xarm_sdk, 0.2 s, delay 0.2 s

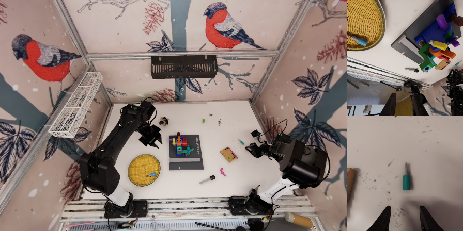R 319 -403 33, 58 35 -73, 49 -87 -3, 36. L 248 141 216, -11 -41 -90, 72 -66 22, 22. Camera -119 63 883, 64 0 -77, -2 -100 -1
right.set_servo_cartesian([318.6, -402.5, 33.1, -177.3, -43.0, 27.3])
right.set_gripper_position(341)
left.set_servo_cartesian([247.9, 141.0, 216.3, 166.6, 21.8, 42.4])
left.set_gripper_position(213)

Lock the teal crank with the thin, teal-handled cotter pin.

right.set_servo_cartesian([322.4, -402.4, 41.7, -179.6, -45.0, 29.8])
right.set_gripper_position(345)
left.set_servo_cartesian([247.8, 141.0, 216.4, 166.7, 21.8, 42.5])
left.set_gripper_position(206)
